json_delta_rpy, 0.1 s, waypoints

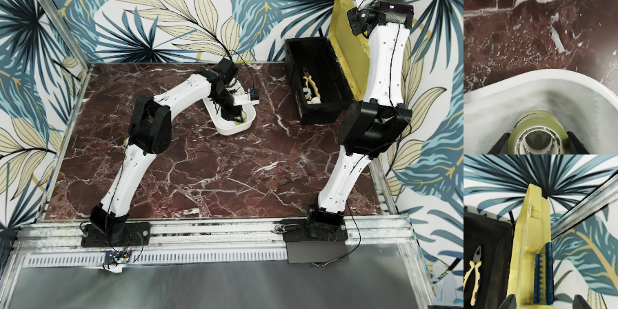R 535 -442 370, 82 -23 -52, 7 -86 50, 44. L 425 -92 42, 2 -52 -85, -100 -2 -1, 45. Camera -174 -34 842, 47 -2 -88, -3 -100 1

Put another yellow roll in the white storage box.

{"right": {"position": {"x": -0.5, "y": -0.1, "z": -2.4}, "rotation": {"roll": 0.6, "pitch": 0.5, "yaw": 0.2}}, "left": {"position": {"x": 0.0, "y": -0.1, "z": 0.2}, "grip": 0.37}}
